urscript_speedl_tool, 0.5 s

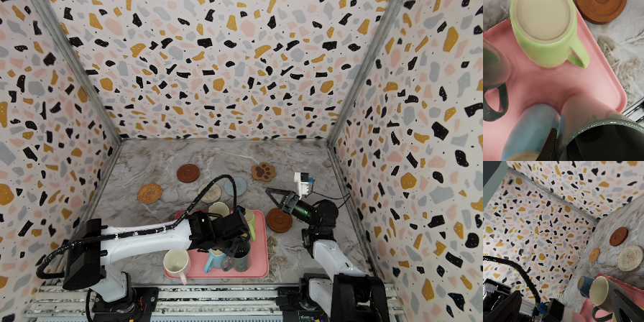R 112 635 405, -85 -11 51, 17 87 47, 91. L -15 766 286, 29 92 26, 84 -11 -53, 10. Camera 886, 2 76 65, 100 -2 0

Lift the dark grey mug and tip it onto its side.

speedl(in_tool([0.000, 0.000, 0.000, 0.00, 0.00, 0.00]), a=5) # right
rq_move(1) # right
speedl(in_tool([0.000, -0.050, -0.021, -0.29, 0.16, -0.51]), a=5) # left
rq_move(255) # left
